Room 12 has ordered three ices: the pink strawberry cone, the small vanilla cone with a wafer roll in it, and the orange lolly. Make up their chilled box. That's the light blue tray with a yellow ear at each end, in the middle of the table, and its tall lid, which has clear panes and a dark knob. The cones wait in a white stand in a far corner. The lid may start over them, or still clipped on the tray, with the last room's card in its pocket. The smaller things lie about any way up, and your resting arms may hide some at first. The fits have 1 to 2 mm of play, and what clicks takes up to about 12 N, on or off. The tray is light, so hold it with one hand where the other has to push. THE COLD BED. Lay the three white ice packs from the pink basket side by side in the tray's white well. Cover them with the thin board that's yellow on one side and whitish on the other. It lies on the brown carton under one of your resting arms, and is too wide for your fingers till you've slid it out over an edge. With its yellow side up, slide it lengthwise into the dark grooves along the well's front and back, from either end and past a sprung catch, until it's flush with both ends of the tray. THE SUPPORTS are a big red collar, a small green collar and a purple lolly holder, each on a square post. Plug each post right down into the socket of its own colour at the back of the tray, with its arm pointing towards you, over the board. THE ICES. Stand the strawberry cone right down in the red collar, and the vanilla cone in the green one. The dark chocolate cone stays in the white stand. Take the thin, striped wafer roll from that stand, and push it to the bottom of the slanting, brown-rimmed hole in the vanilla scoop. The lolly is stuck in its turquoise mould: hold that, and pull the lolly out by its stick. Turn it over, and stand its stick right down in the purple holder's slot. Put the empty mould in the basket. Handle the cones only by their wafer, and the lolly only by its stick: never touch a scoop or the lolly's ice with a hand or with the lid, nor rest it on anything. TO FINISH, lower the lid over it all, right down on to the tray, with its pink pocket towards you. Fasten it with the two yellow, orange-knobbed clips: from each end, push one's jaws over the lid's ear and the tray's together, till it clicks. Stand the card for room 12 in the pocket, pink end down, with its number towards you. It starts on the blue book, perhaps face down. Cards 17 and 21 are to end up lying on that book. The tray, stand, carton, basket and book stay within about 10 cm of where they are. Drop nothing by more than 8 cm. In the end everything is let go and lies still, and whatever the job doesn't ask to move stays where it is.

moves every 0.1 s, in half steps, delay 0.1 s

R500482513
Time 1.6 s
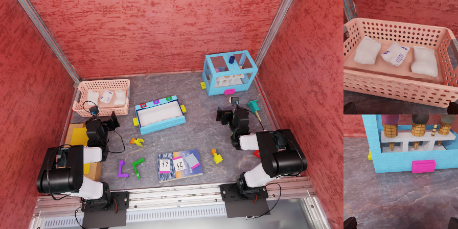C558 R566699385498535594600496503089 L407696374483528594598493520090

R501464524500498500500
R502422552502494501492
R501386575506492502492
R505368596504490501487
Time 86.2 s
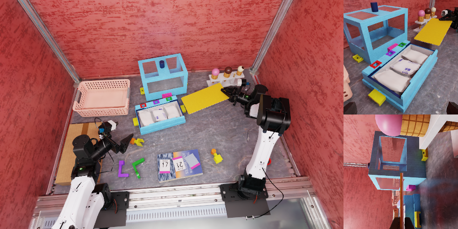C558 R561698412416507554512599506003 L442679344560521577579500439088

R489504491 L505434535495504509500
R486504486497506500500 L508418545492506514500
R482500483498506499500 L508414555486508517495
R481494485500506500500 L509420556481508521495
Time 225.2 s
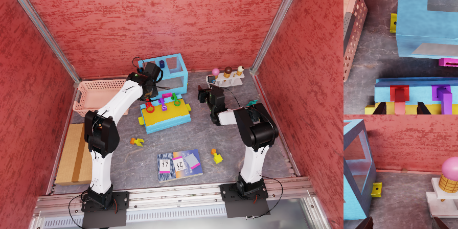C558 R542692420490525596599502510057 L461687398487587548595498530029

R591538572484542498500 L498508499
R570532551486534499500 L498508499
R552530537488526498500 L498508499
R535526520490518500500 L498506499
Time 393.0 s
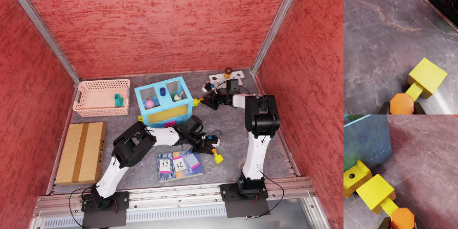C558 R535712406424553538545499589022 L545717331581552472468499405021

L468386472502474501490
L432360461501454498490
L408354455502438497490
L381378469501428496490
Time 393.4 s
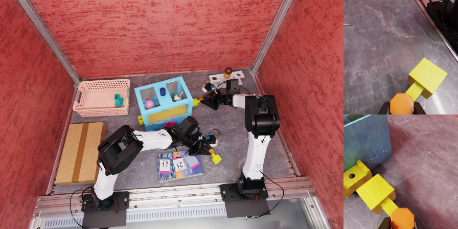C558 R535712406424553538545499589022 L535702323582555485484498401021

L369398490501424496490
L358420514501424496490
L348432527502426497490
L336452533500430500490
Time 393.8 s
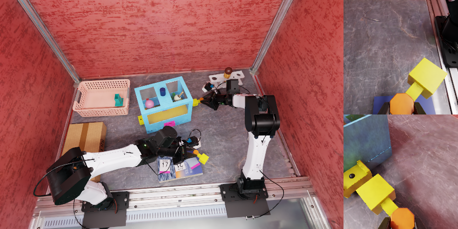C558 R535712406424553538545499589022 L514686320584552515517500401021

L328468536498434503490
L325486537495440503490
L324500534492446507490
L326512535492452507490
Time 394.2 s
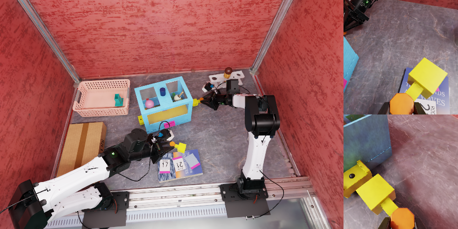C558 R535712406424553538545499589022 L491679326578549539545500410021

L330520533493458509490
L340530531493466509490
L354536526492476507490
L374540527493484505490
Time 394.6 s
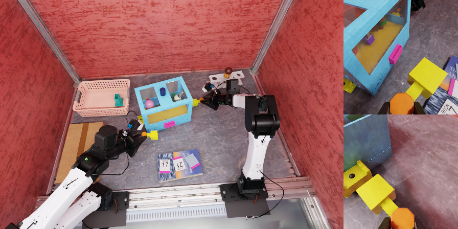C558 R535712406424553538545499589022 L457678337558551563574500432021

L388538528498490503490
L407542536500494500490
L414544544503496500490
L428546558508496499490
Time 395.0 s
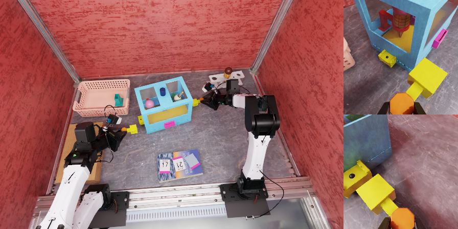C558 R535712406424553538545499589022 L436686345547556568584496446021

L435542571514494501490
L457550583519494502490
L471550594522494505490
L494550595523494503490
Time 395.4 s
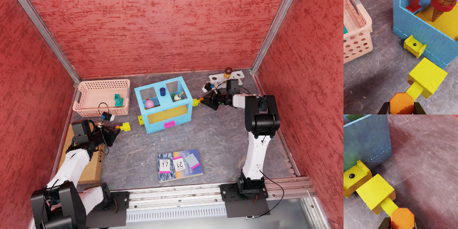C558 R535712406424553538545499589022 L427701356543559568587493451021

L506546592522490505490
L515530574525490504490
L515522558523490503490
L506510541520492503490
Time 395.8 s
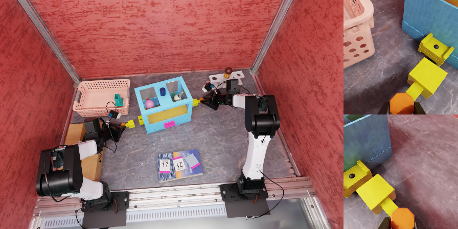C558 R535712406424553538545499589022 L430713366541558571588495453021

L503506528519494502490
L499494517516496502490
L500490510512496502490
L499486507509498502490
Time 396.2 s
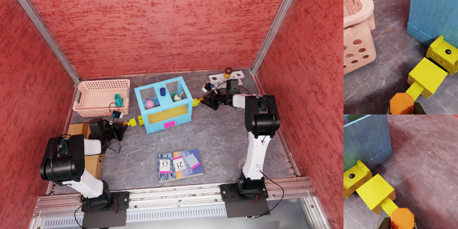C558 R535712406424553538545499589022 L430715369539555574589498454021

L500488503507498501490
L500492500
L500492500
L501494498
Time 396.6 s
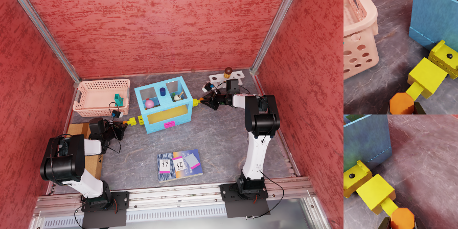C558 R535712406424553538545499589022 L430714370539553575589499455021

L500494500
L500496500
L500496500
L500496500
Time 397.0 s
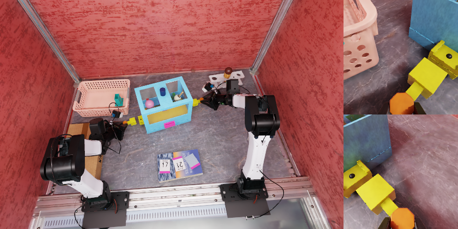C558 R535712406424553538545499589022 L430714370539553576589499455021

hold
L500496500
hold
hold
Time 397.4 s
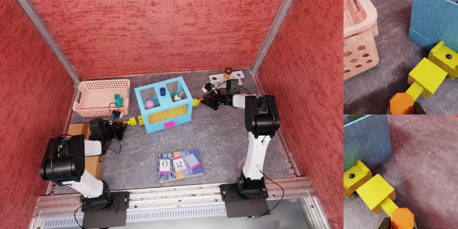C558 R535712406424553538545499589022 L430714370539552576589499455021

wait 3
R503504493 L501502498499504502490
R507506488 L501504496499508502490
R502506484 L507504498499508502490
R496498489 L516504500499508502490
